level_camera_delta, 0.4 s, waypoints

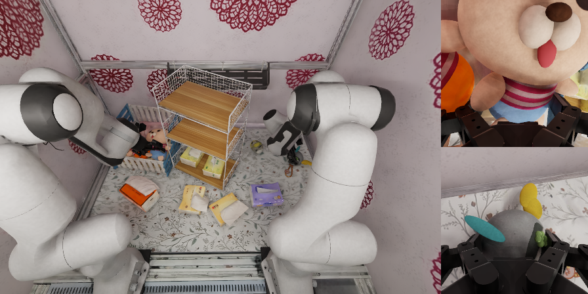R 410 839 645, 57 81 -10, -16 0 -99, 76. L -319 789 626, 46 87 19, 89 -46 -4, 85. Camera 878, 1 76 65, 100 -1 0

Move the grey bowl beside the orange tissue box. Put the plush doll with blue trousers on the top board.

R498432498500500501460 L499502500500500500500
